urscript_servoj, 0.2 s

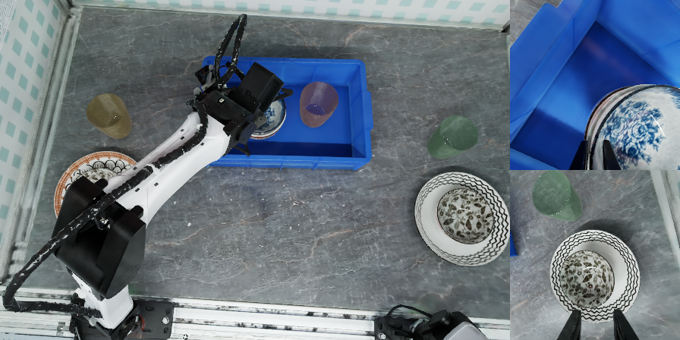R joints -46 75 71 -71 -24 -25, 230 -440 202, 46 12 -88, -25 -94 -25, 27. L joints -33 112 88 -44 -17 -67, 411 105 103, 46 7 -89, 57 -79 23, 9. Camera 74 53 846, 29 1 -96, 7 -100 1
servoj([-0.8080, 1.3071, 1.2394, -1.2412, -0.4228, -0.4312]) # right
rq_move(180) # right
servoj([-0.5737, 1.9585, 1.5378, -0.7604, -0.3025, -1.1658]) # left
rq_move(230) # left

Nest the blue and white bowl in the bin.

rq_move(178) # right
servoj([-0.5799, 1.9315, 1.5540, -0.8026, -0.3042, -1.1707]) # left
rq_move(180) # left
